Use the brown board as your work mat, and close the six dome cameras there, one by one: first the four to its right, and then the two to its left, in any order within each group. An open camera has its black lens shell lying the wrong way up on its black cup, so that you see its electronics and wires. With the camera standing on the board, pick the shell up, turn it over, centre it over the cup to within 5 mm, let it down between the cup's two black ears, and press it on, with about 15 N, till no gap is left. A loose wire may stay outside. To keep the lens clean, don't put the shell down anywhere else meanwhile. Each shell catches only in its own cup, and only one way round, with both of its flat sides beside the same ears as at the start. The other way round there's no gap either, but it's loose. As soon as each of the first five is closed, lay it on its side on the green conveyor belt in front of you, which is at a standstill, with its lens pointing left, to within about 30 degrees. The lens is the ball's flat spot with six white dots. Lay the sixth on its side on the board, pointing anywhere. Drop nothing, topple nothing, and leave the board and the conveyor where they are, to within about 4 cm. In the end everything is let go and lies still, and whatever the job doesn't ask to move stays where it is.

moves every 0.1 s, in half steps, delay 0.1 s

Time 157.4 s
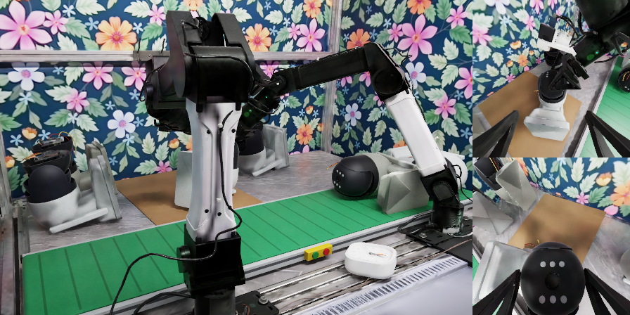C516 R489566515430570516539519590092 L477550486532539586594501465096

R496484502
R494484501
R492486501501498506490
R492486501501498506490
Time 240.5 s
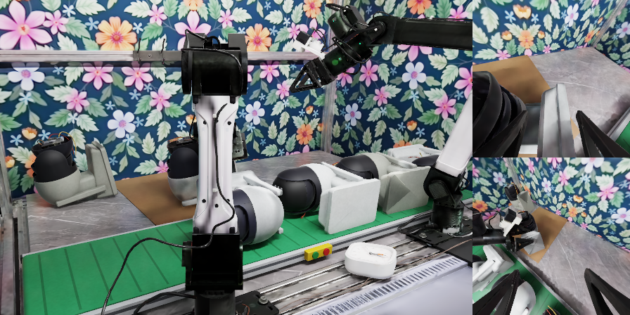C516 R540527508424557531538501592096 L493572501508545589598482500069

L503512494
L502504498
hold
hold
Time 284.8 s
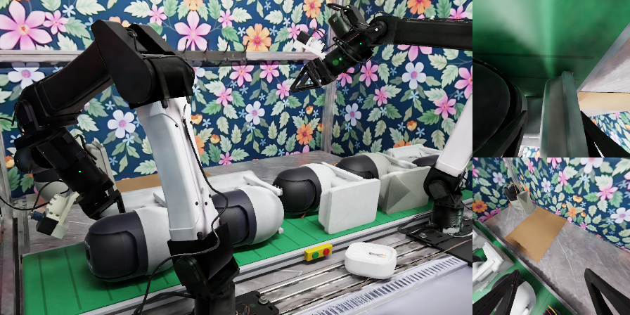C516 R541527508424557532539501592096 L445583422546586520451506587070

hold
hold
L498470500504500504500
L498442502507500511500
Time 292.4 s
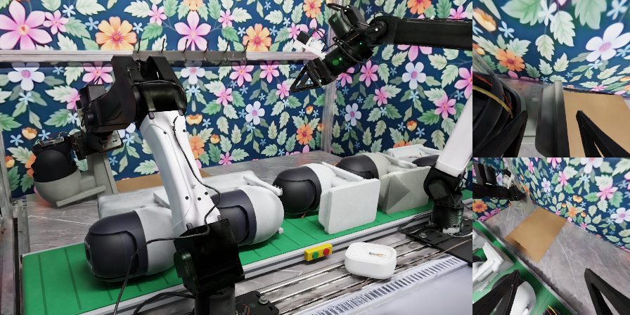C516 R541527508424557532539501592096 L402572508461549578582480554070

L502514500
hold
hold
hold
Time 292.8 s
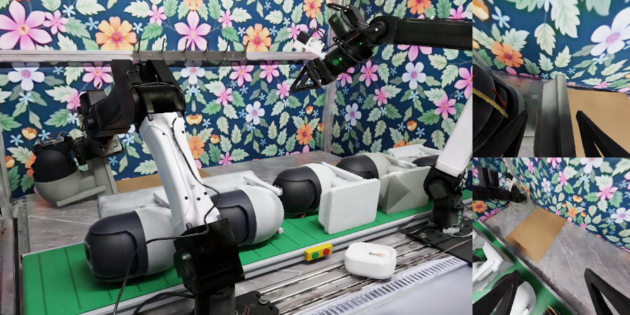C516 R541527508424557532539501592096 L402575509462551577582481554070

L500500498500500500460
L500500498500500500460
L500500498500500500460
L500500498500500500461
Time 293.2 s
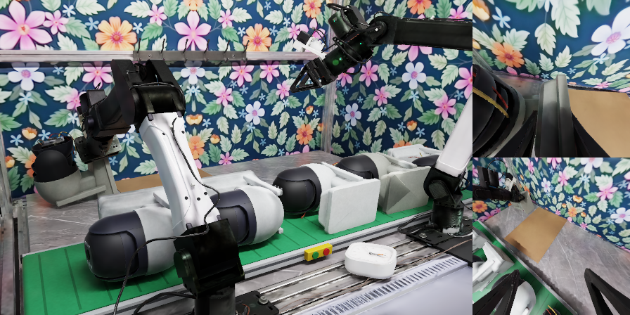C516 R541527508424557532539501592096 L402575508461551577582481554040

L500500498500500500461
L500500498500500500461
L496470504507500507490
L493440509513500513490
L491418509508500521490
L491396509505500529490
L493374509500500538490
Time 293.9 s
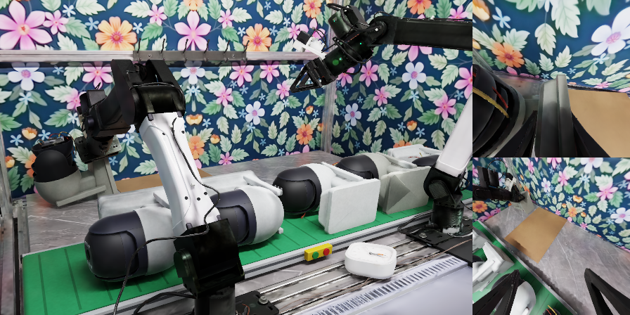C516 R541527508424557532539501592096 L402575509461551577582482554040

L491354505495498546490
L512332499500500542490
L533310495508502539490
L575298490517510534490
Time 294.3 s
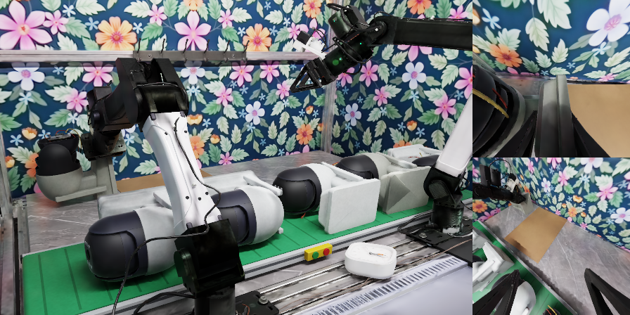C516 R541527508424557532539501592096 L405575509460557572585494552040

L614290490523516531490
L644304487527522527490
L654322490528524525490
L652348490528524521490
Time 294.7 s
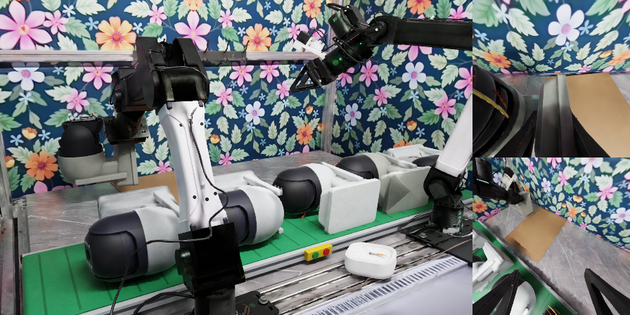C516 R541527508424557532539501592096 L426564506466557575590498543040

L644362489528522521490
L640372489528520519490
L640374489530520517490
L642376491533520516490
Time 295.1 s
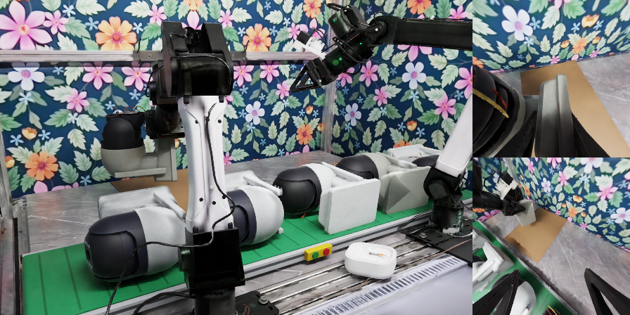C516 R541527508424557532539501592096 L455560503479558578596498527040

L642382491535520514490
L633396494535518510490
L625406497535514508490
L586424505536508504490
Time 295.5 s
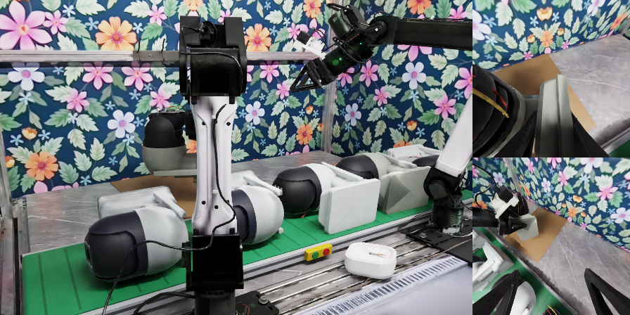C516 R541527508424557532539501592096 L482561499493560580600499509040

L553436514536502498490
L514446518536496486490
L490452519533490475490
L488446523531492471490
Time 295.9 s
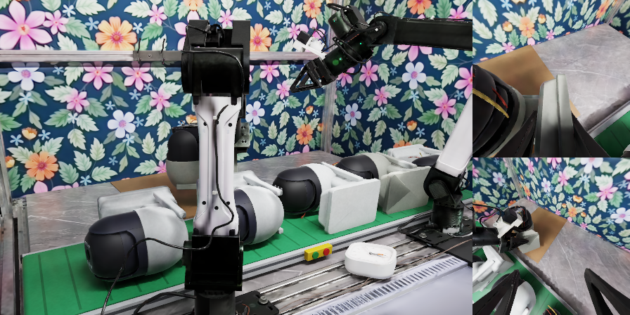C516 R541527508424557532539501592096 L495570496501562578600494504040

L489444527529494473490
L490430533532494481490
L494422538533496489490
L492420537533498495490
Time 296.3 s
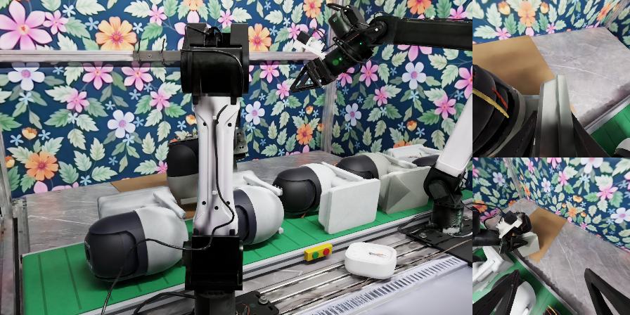C516 R541527508424557532539501592096 L494573494505563578598483507040

L490420535532498499490
L488422535530496501490
L486424533530496501490
L487426531528496503490
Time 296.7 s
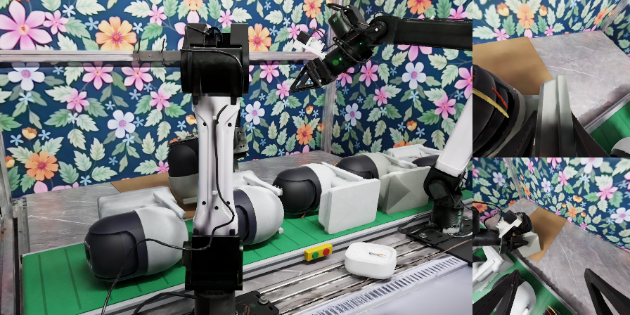C516 R541527508424557532539501592096 L495572495507561579598481507040

L489432529526498503490
L493458523522498502490
L498484518518498502490
L499512514512500501490
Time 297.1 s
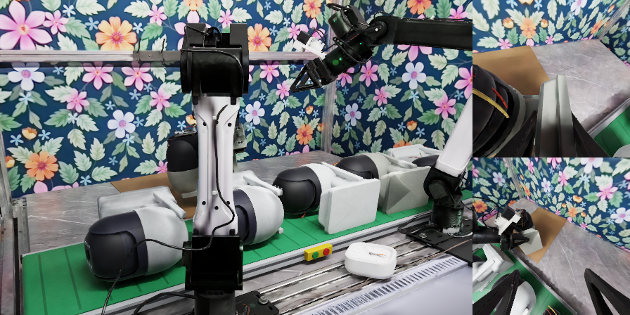C516 R541527508424557532539501592096 L494568498506554584598480506040

L499544506
L500564498
L498572496494500501490
L498554496494500501490
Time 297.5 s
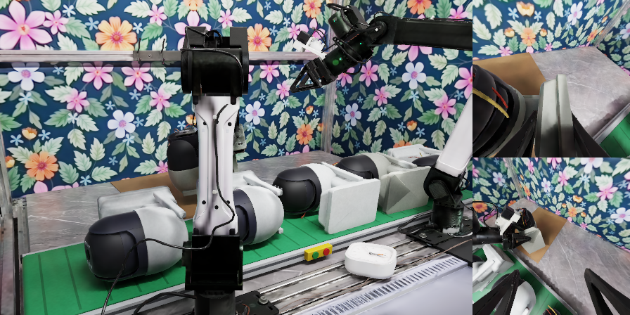C516 R541527508424557532539501592096 L494569500505550587598480505040

L500532498
L500520498500500502531
L500520498500500502531
L501524494496500502527
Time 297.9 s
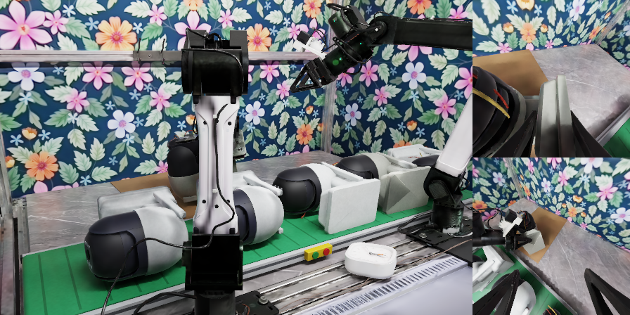C516 R541527508424557532539501592096 L493570501505547588598481505055

L502550482484500498500
L503562476478500498500
L503562476478500498500
L504558478478500498500
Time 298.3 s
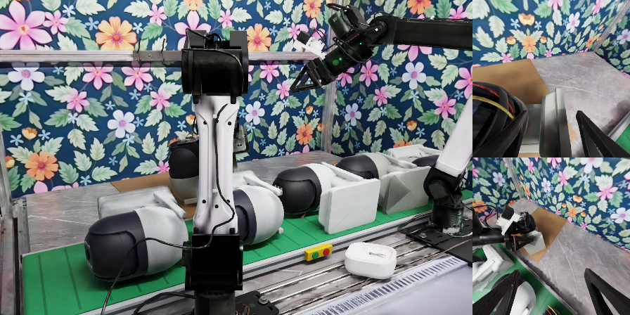C516 R541527508424557532539501592096 L493568502504543590598481504069

L504548482482500498500
L503536488486500499500
L503528492490500499500
L502518496492500499500
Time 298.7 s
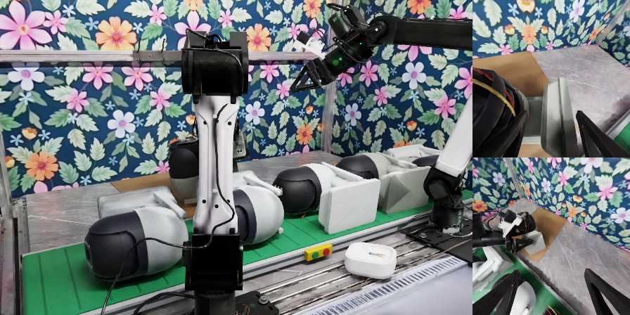C516 R541527508424557532539501592096 L493573500504549587598482505069

L502508498
hold
L500496502
L500494504
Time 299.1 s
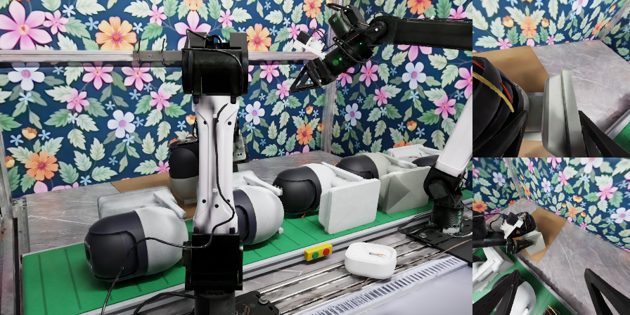C516 R541527508424557532539501592096 L493575499504552585598482506069

L500494504
L500494504
L500494504
L500494504
L502494504
L500494504
R467512492500492496500 L498478478
R433526487501486492500 L497462451
R384542478499480490500 L496446421
R354546474501476488500 L496432401
R342542475505478490500 L481422391502498504500
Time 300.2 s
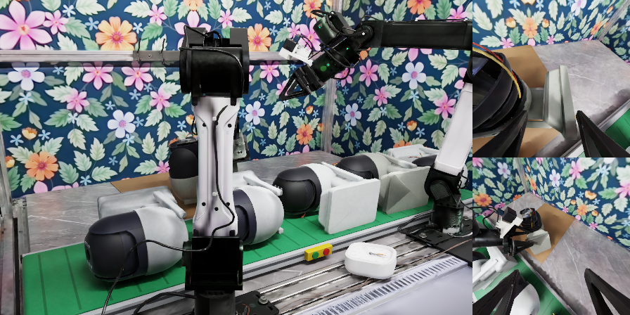C516 R530533504425562523530502595096 L493571492504551586598481506069

R340534475507480495500 L466422384495496506500
R341536479508484497500 L440418385487494509500
R341540481508486497500 L423418389483492512500
R353550486506488497500 L410416398478492514527
